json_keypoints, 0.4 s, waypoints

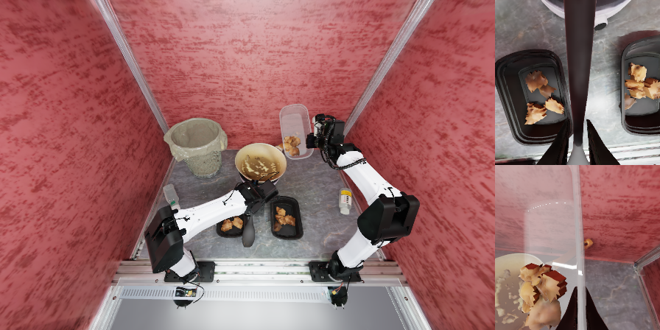R 536 -249 305, 88 8 -47, 11 -99 4, 2. L 226 44 141, 31 -3 -95, -14 -99 -1, 18. Camera -55 70 798, 63 -1 -77, 0 -100 1
{"right": {"points": [429.8, -257.9, 361.4, 534.4, -237.6, 305.0, 536.8, -259.9, 305.9]}, "left": {"points": [189.5, 47.4, 254.8, 223.7, 24.9, 140.4, 228.8, 62.3, 140.8]}}

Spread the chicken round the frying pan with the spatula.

{"right": {"points": [461.7, -147.3, 350.6, 576.9, -135.3, 317.5, 577.5, -155.3, 318.4]}, "left": {"points": [223.5, 105.2, 345.7, 311.8, 91.1, 265.0, 313.1, 111.0, 265.5]}}
